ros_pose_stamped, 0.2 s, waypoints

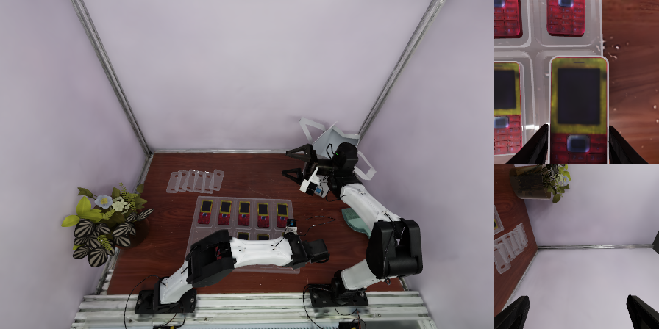R 350 -120 342, 11 99 -1, 2 1 100, 94. L 147 -143 67, 42 -14 -90, -12 -99 10, 55. Camera -127 56 903, 65 -5 -76, -4 -100 3
right_pose: {position: {x: 0.3498, y: -0.1204, z: 0.3417}, orientation: {x: 0.049, y: 0.709, z: 0.703, w: 0.033}}
right_gripper: {position: 0.0938}
left_pose: {position: {x: 0.1469, y: -0.1427, z: 0.0672}, orientation: {x: 0.973, y: -0.048, z: 0.220, w: 0.061}}
left_gripper: {position: 0.0553}

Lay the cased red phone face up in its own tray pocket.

right_pose: {position: {x: 0.3498, y: -0.1204, z: 0.3417}, orientation: {x: 0.048, y: 0.709, z: 0.703, w: 0.033}}
right_gripper: {position: 0.0937}
left_pose: {position: {x: 0.1535, y: -0.1382, z: 0.0522}, orientation: {x: 0.969, y: -0.039, z: 0.242, w: 0.032}}
left_gripper: {position: 0.0151}
